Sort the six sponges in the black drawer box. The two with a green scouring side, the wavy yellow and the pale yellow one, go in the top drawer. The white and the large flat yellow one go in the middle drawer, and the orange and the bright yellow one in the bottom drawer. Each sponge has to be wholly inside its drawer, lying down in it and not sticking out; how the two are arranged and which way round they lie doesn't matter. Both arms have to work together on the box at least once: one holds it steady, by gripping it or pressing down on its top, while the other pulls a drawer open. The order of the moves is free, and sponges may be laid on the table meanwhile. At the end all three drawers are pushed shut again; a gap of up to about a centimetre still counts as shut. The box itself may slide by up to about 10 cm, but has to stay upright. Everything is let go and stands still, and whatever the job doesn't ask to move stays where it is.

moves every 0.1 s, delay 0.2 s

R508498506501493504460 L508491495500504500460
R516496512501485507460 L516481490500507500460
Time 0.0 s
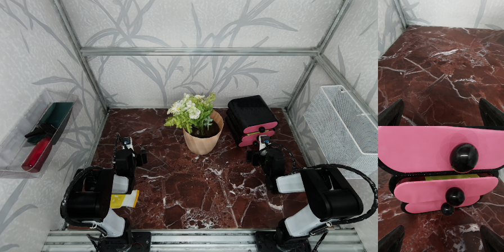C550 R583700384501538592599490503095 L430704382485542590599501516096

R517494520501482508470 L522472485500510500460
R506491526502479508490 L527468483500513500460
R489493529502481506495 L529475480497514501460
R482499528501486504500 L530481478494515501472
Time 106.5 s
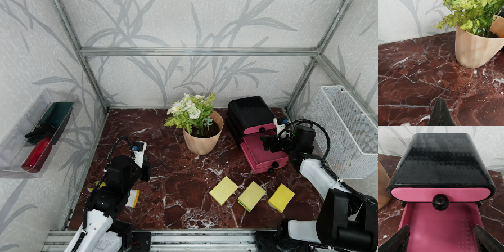C550 R591679386479551583597501524081 L458673354528543586595499470000

hold
R497506509499500500465
R495510516499500500465
R494511520500500500481
R494503522
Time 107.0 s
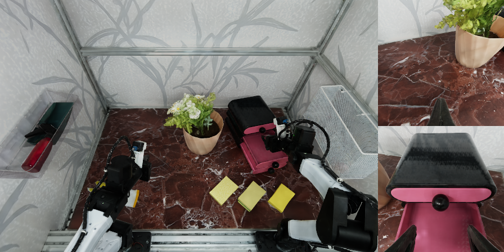C550 R591681387478552583597501525056 L458673354528543586595499470000

R496492522505501499500
R498487522505502499500
R499487518505502499500
R499489516504502499500
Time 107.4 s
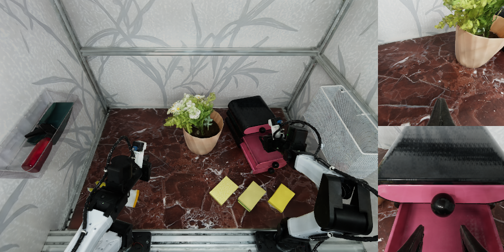C550 R589687391477554581597502526046 L458673354528543586595499470000

R498491515503502499500
R498492515503502499500
R498491516503502500500
R499491514503502500500
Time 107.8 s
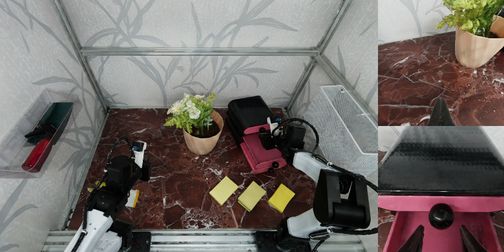C550 R589687394478553581597501526046 L458673354528543586595499470000

R500490511503502500500
R500489509503502499500
R500489508
R499490507
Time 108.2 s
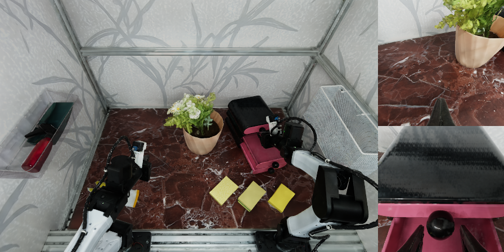C550 R588687396478553582597502525046 L458673354528543586595499470000

R500490507
R500491506
R501495504
hold
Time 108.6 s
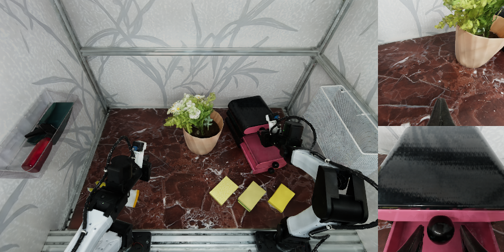C550 R588686397479552583597500525046 L458673354528543586595499470000

hold
hold
hold
hold
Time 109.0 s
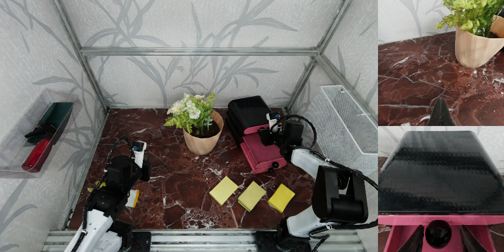C550 R588685398480551583597500524046 L458673354528543586595499470000

hold
R499500499500499500479
R499500499500499500479
R500500499500499500488
R502500500500500500495
R502501500499500500495
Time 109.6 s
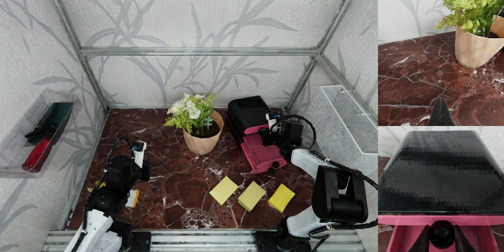C550 R588685398479551583597501525030 L458673354528543586595499470000

R501500500500500500495
R504501485497500499505
R507501470495500499500
R507501470495500499500
R509502461493500498500
R510501458493499498500
R511502452492499498500
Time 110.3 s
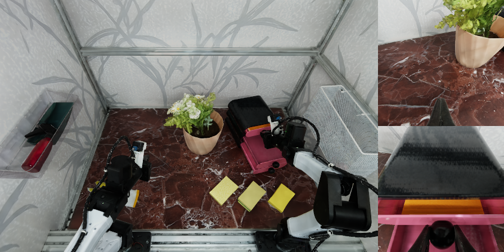C550 R589685393479554581597501524030 L458673354528543586595499470000

R511502448491499497500
R511502448491499497500
R510502451492499497500
R506501464494499498500
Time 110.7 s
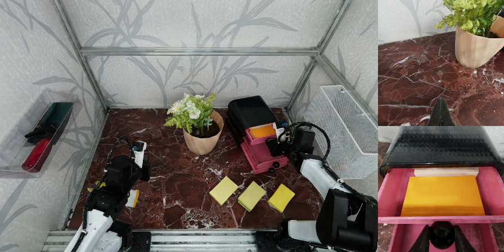C550 R592685381480561577597502524030 L458673354528543586595499470000

R505501469495499498500
R504501473496498498500
R504501472497498498500
R503501474497498498500
